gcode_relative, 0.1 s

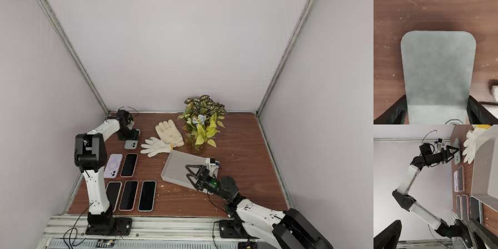R 198 -64 182, 50 87 -2, -1 -1 -100, 87. L 486 315 36, 25 -1 -97, -1 -100 1, 75. Camera -111 -77 880, 65 3 -76, 2 -100 -2

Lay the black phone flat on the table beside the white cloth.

T1 G91 G1 X0.0 Y0.0 Z0.0 A0.0 B0.0 C0.0 S86.7
T2 G91 G1 X-0.1 Y0.0 Z-0.5 A0.0 B0.3 C0.0 S34.6
